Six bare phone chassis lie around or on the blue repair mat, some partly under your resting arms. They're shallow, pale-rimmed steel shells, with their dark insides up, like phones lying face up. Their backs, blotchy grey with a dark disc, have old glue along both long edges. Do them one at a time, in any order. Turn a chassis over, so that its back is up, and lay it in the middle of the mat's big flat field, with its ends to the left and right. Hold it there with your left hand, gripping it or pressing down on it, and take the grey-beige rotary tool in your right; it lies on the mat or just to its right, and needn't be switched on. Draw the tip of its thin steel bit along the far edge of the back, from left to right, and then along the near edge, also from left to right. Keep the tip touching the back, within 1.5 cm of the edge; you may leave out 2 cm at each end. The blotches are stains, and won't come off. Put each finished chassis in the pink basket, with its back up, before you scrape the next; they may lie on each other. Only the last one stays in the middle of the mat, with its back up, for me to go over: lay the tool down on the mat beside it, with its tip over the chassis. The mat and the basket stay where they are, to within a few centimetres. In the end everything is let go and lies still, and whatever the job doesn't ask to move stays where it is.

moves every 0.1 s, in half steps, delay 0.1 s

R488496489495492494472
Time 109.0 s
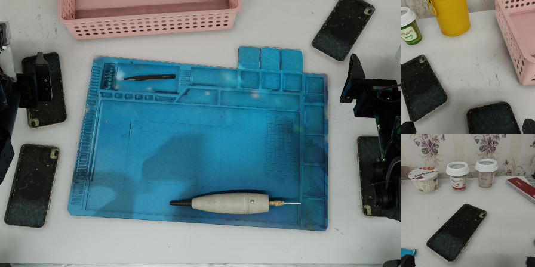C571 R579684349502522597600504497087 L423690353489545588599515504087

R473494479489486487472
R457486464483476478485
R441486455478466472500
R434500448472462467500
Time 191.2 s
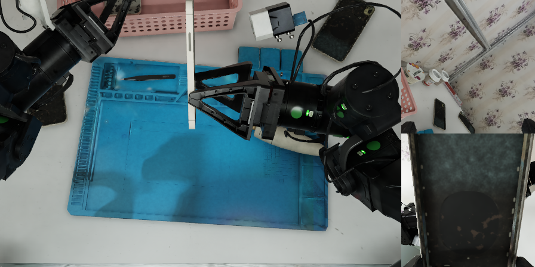C571 R500634313401490512500578563070 L478637347570487570534420451086

L536422418524524470500
L528436429520520475500
L514450446517514483500
L514462453514512488500
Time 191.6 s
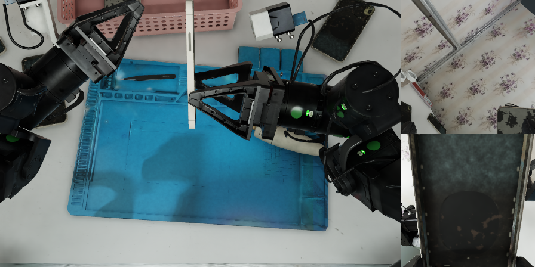C571 R500634313401490512500578563070 L484631339574476562521420444086

L515468459511510491500
L519474460512512494500
L515476462511510495500
L513478465511508495500
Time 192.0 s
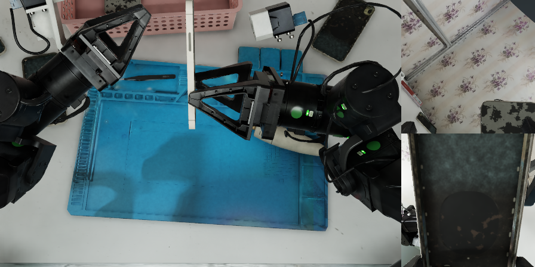C571 R500634313401490512500578563070 L487628336576472558515421441086

L514482466508508496500
L514480466508510496500
L510480468508508496500
L504482473508506496500
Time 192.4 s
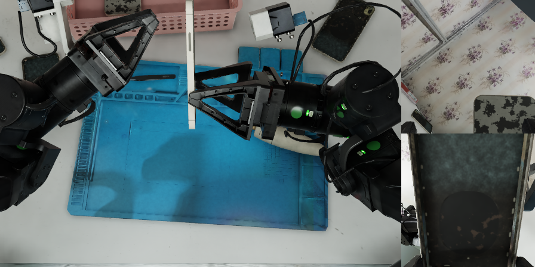C571 R500634313401490512500578563070 L489628334578472556513421441086

L501482474510504497500
L499482477510504497500
L499482477510504497500
L499482477510504497500
L499482477508504496500
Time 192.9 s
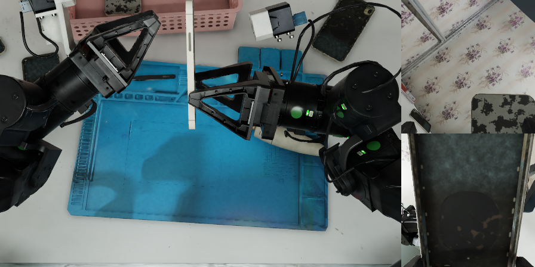C571 R500634313401490512500578563070 L489628333578471555512421440086

L500484480507502497500
L499486487
L499494494
hold
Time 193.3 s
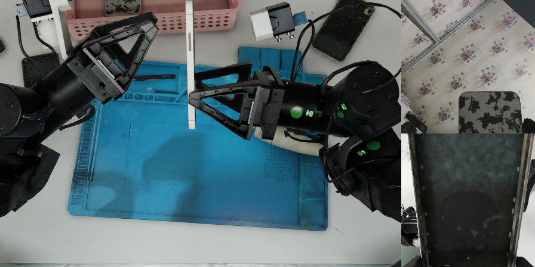C571 R500634313401490512500578563070 L489625331578468553510423437086

L502504501
L502504501
L502504501
L500504503
L500504503
L502504501
L502504501
L502504501
hold
L500504503
L500504503
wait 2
L513508489497506500500
L526514477494512501500
L523514477494512501500
L514510488496506499500
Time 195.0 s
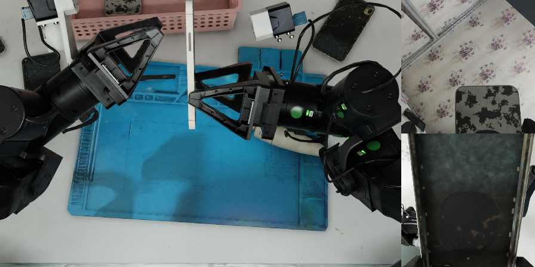C571 R500634313401490512500578563070 L492627328581469550509422438086

L502504497
hold
L511500488497506498500
L522500479497510498500
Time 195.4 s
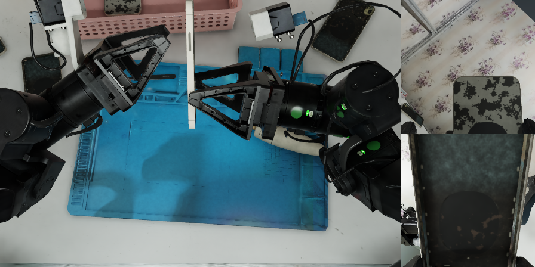C571 R500634313401490512500578563070 L493628327582470549508422438086

L520498480497510498500
L518498481497508498500
L516498484497508498500
L518498481497508498500
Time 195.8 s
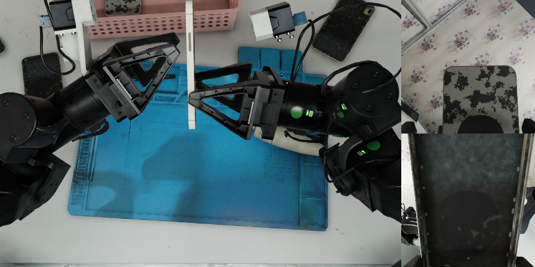C571 R500634313401490512500578563070 L497628324584470545505422438086

L516498484497508498500
L514498490497506498500
L515498496497506498500
L518498498497506498500
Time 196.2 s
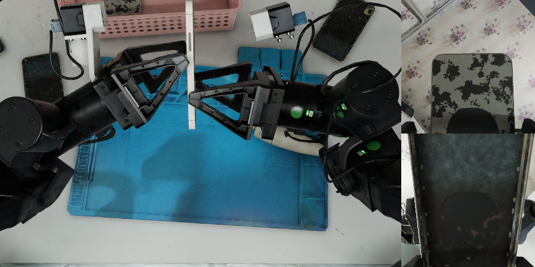C571 R500634313401490512500578563070 L499628322586470542503422438086

L520496500497506498500
L513488499
L507482500
L505480503
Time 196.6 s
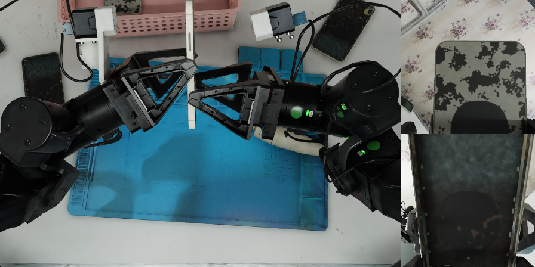C571 R500634313401490512500578563070 L501630321587472541503420439086

L503480502
L503480502
L503480502
L503482502
L502488501
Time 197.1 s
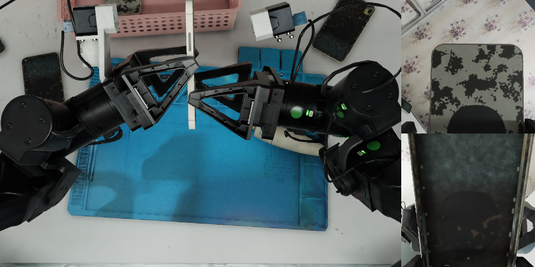C571 R500634313401490512500578563070 L501629321587471541502421439086

L500494500
hold
hold
L500498500503500500460
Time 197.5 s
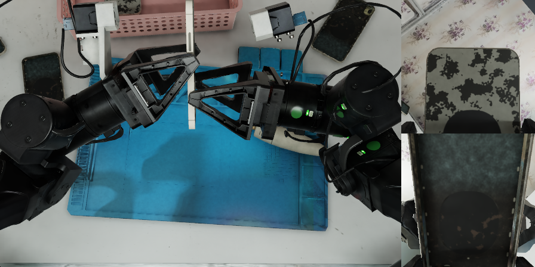C571 R500634313401490512500578563070 L502628321587470540501420440086

L500498500503500500460
L499498502502498501460
L500500500500500500460
L500500500502500501460
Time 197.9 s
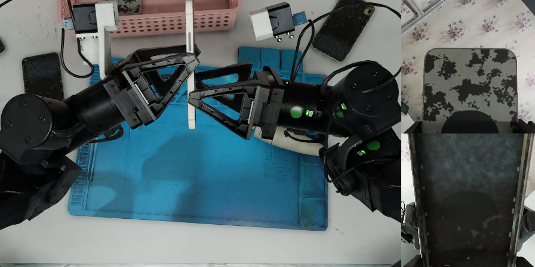C571 R500634313401490513500578563070 L502628321586470540501421439070

R501500498500500500517
R501498498500500500517
R501498498500500500515
hold
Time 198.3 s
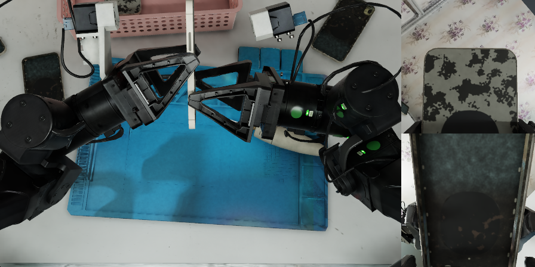C571 R500634313401490513500578563086 L502628321586470540501421439070

hold
hold
R513500499 L474514499504504508490
R523500499 L448530497508508516490
R523500499 L449530496508508516490
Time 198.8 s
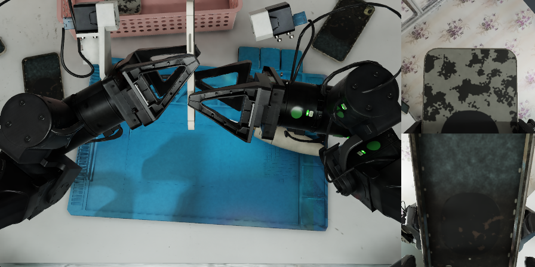C571 R500634312401490511500577564086 L499628322588471539502422437070

R537504499 L466550483511514525490
R549512500 L489564470514524535490
R564518499495500497500 L502582470516528543490
R571520497495498494500 L506592475517526549490
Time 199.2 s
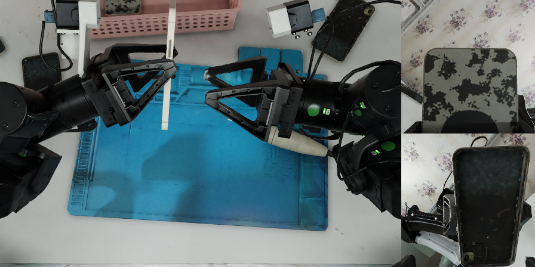C571 R507632314401489513501575566086 L495634322593480531508428431070

R570524495498496489473 L513594475518528550490
R566530493499494484473 L512592479520528551490
R553542494501492478485 L512588484521526549490
R542548496500490476500 L509594484520526548490
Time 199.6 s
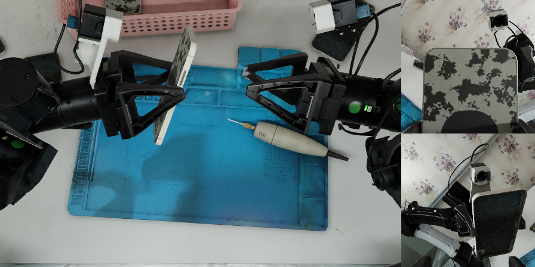C571 R519633314401493514505572569059 L497645319598500518514440421070

R532544496503492475500 L508600481518526550490
R528538498506492475500 L508602479517526552490
R528536498506494475500 L506600477517526552490
R528540498506494475500 L505600472517528552490
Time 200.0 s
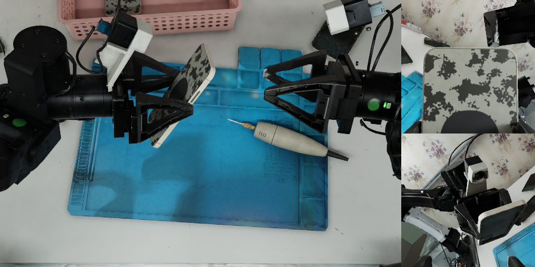C571 R523635316401504512512566574059 L499656320597522509518454413070

R528548498503496475500 L504602471516528553490
R528556495499494474500 L501604471516526553490
R530558496499496474500 L500602473518526554490
R530554492499494474500 L497600473518524554490
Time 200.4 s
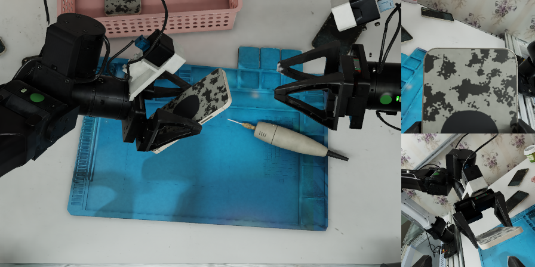C571 R527638318402515512519557580059 L502668318590544500515468406070

R530550489500496476500 L496596475518524554490
R530548489500496476500 L495594477519524553490
R530548489500498476500 L492592480519524553490
R531544490500498476500 L492592480519522553490
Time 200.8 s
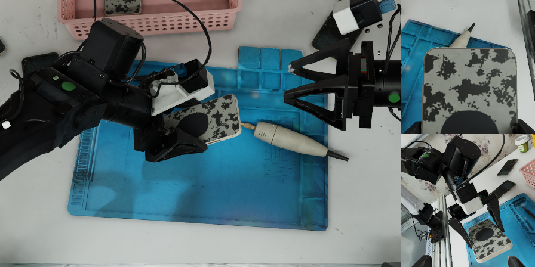C571 R531642318404526512524549584059 L504680315577564496509483402070

R530542492500498476500 L490598483519522553490
R529538494501498478500 L486604485517520552490
R523532492497498483500 L484588488513514541490
R523530492496498485500 L481588492512510535490
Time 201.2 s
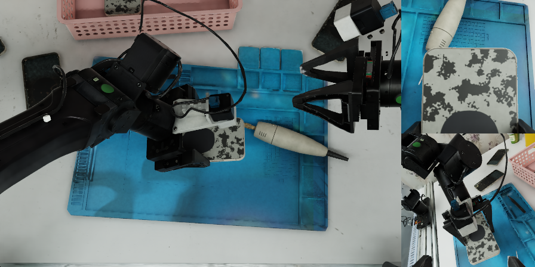C571 R535646319408536514528540587059 L505693314560580495500494400070

R522528493496498485500 L482588494511510530490
R522526493495500487500 L485588494507508527490
R525528496496500485500 L483584490504506522490
R528528495497500480500 L481574489501504516490
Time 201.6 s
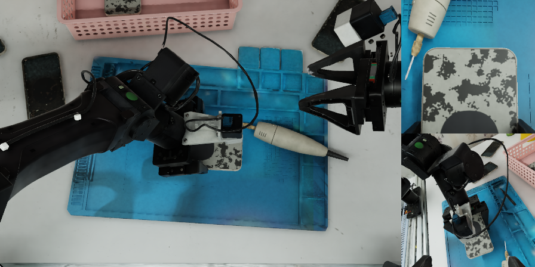C571 R538648319411542515530533589059 L505704314550587498495500400070

R531530498498500479500 L482552487499502509490
R531532498498500479500 L485538487497500508490
R531534495498500479500 L486526485495500507490
R531534495498500479500 L484522484495498507490
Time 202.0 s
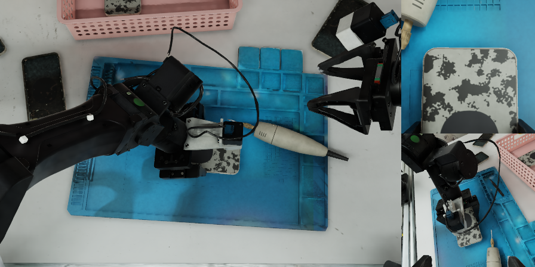C571 R541650321415550517533524591059 L505708315549587499494502400070

R532534496501500478500 L482524480493498507514
R532532496501500478500 L482524480493498507513
R531530495500500480500 L484490481489496505512
R526528494497500483500 L487452488489492502500
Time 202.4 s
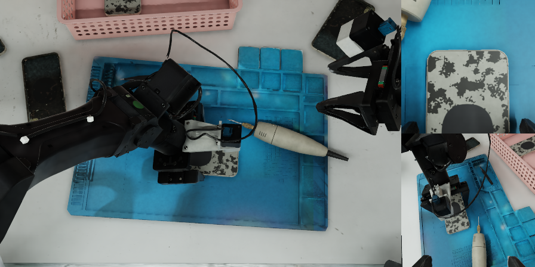C571 R546654322422559521535513593059 L504709314548588498494501400082

R523526492496500485500 L489424492487490501500
R522530493497500483500 L490412500483478493500
R522538493498500482500 L489416502476468485500
R518552496501500481500 L478436497464460484500
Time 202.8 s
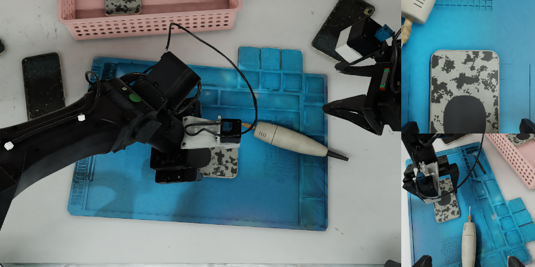C571 R549657323427564523535506594059 L503702313548588497498497400082

R512564494502500480500 L476446495458456483500
R501576491500500483500 L479446495457454481500
R492578494502500484500 L483442493459454478500
R481578496500502490500 L483444490459454478500
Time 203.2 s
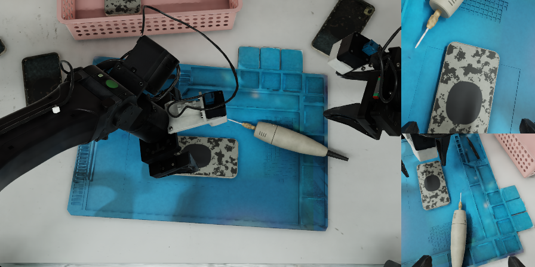C571 R550666324434571526534497594059 L499696315555583494521479404082

R477576498497504493500 L481448489458454480500
R474572499495506497500 L481460489456454479460
R471570499496506499500 L480468490456454479460
R468570500494508501500 L481480492457456477460
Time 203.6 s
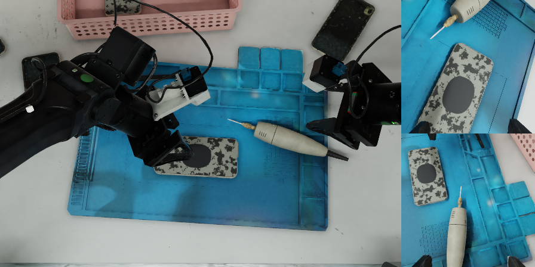C571 R546676324437573526532493595059 L496692315562578493537463415053

R468570500493508503500 L485482497462456478460
R478552499492508501500 L494480501472468480467
R483550500490508503500 L495478504475468480489
R484550498489508502500 L495478507476468478500
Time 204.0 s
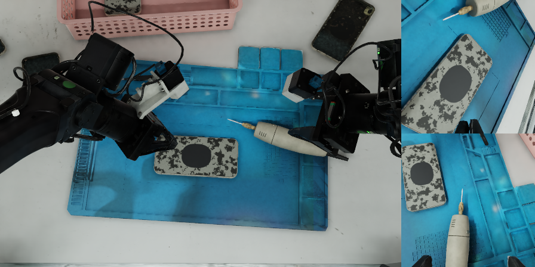C571 R541684325437572529532490594059 L492693314568573492550446433000

R487550491486506502500 L492482504478470482500
R489548487484506501500 L491482506477468481500
R491542489487506501500 L491482509473464479500
R493538485487504501500 L493480507480470480500
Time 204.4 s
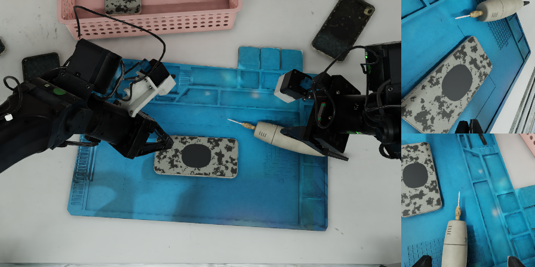C571 R539687326437572530533490594059 L490695315573568495557435449000

R496534482484504501500 L494480508480470480500
R501530481484504501500 L496478509481472482500
R502528480484504501500 L493480510481472482500
R502530480483504500500 L491482509481470482500
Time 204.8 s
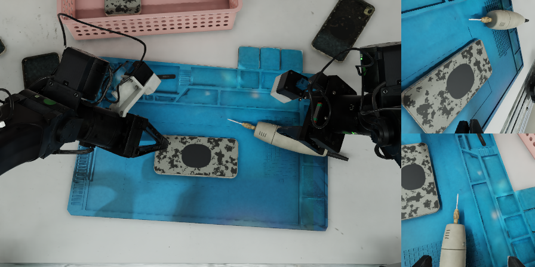C571 R538688327437571531533489594059 L488696315577564499560428465000

R502530477483504500500 L491482509480470480500
R502524480486504500500 L491482509480470480500
R502516484490502500500 L496476512487478484500
R501508491493500500500 L500474510494488488500
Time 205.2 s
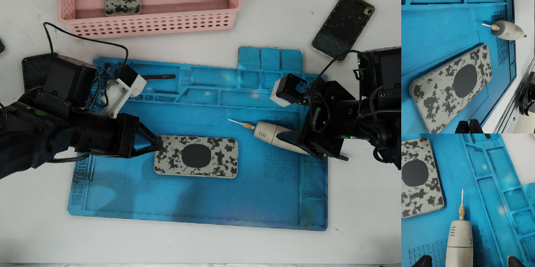C571 R538691324437573528535494594059 L486698315579561503560422482000

R499504494 L503472510500494490500
R500502497 L503476507501496491500
L501476506501498491500
R499496502 L502476504501498491500
